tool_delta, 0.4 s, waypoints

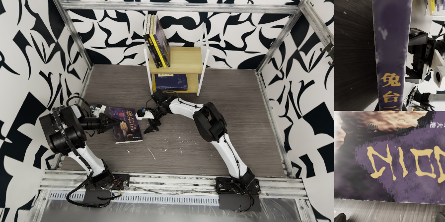R -116 889 428, -74 59 -32, -38 3 93, 90. L -250 831 409, 83 48 28, 45 -87 17, 12. Camera 904, 1 86 50, 100 -2 0

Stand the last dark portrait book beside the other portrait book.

R514502468498500500501 L508525479488504499488
